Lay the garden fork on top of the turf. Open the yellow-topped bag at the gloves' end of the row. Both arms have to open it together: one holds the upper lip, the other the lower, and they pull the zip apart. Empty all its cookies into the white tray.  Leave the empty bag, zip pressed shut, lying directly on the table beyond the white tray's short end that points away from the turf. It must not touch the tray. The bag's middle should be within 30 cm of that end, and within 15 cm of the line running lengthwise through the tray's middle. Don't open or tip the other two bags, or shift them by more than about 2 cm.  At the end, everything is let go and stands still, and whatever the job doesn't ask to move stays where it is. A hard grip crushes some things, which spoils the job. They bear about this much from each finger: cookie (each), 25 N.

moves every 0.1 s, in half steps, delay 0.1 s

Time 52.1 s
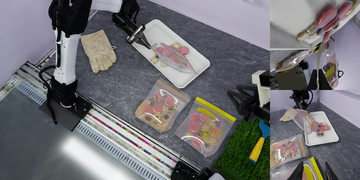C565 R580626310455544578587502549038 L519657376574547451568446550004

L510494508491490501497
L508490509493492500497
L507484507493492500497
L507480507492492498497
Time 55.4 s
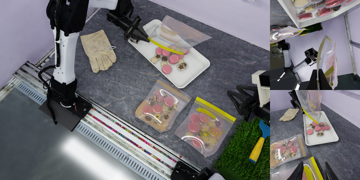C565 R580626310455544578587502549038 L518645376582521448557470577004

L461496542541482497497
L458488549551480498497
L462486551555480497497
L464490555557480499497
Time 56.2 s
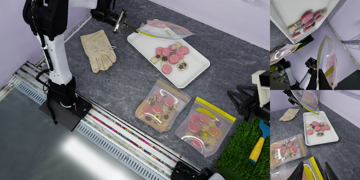C565 R580626310455544578587502549038 L505644389591532475540440569004

L458494563555472507497
L457496569552470509497
L456496572549466513497
L454498573548464514497
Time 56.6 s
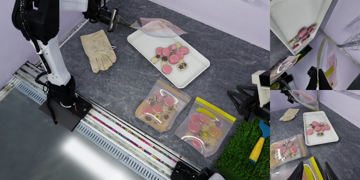C565 R580626310455544578587502549038 L498645396593537493533427560004

L451498575546462515497
L449496579544458516497
L445496581544454519497
L444496582540452521497
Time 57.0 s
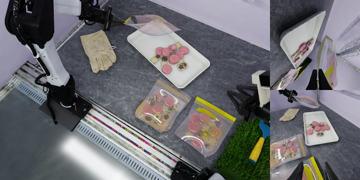C565 R580626310455544578587502549038 L490648404589543514530420552004

L440494584540450521497
L438492588540448521497
L435492588538446521497
L434488589538446521497
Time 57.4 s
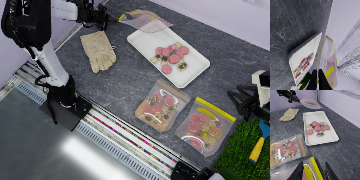C565 R580626310455544578587502549038 L482651412580548536528417548004

L432486590539444520497
L431486588539442520497
L429490585535442518497
L429494585533440517497
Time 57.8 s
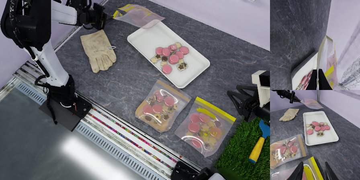C565 R580626310455544578587502549038 L474654421565550557527415544004

L429502582528438513497
L432512578524436511497
L434516572520436509497
L437514568519434507497
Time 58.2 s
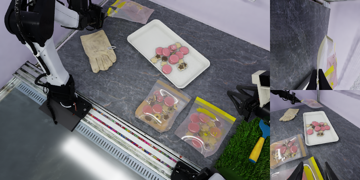C565 R580626310455544578587502549038 L464660432541551575522414546004

L447512558519442504497
L456512550518450502497
L464512540519462500497
L472518530517470501497
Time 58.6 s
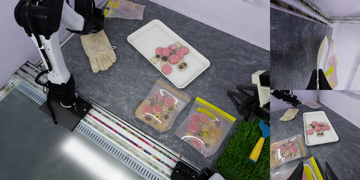C565 R580626310455544578587502549038 L460667437525550583515413548004

L477514520516478502497
L482514512511482502497
L484508505507486503497
L485504503505486504497
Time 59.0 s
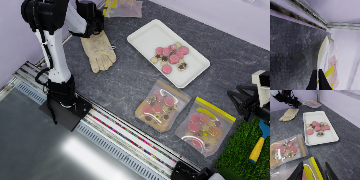C565 R580626310455544578587502549038 L459669439523546586512411544004

L486504500505486504533
L486504500505486504533
L487502502505488504523
L491494504507490503500
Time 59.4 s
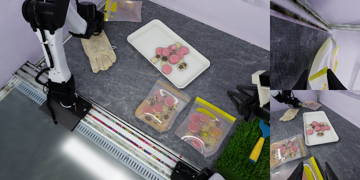C565 R580626310455544578587502549038 L458671439521547586513412546035

L493488507508492502500
L494488506506494501500
L495492503504496499500
L497496502
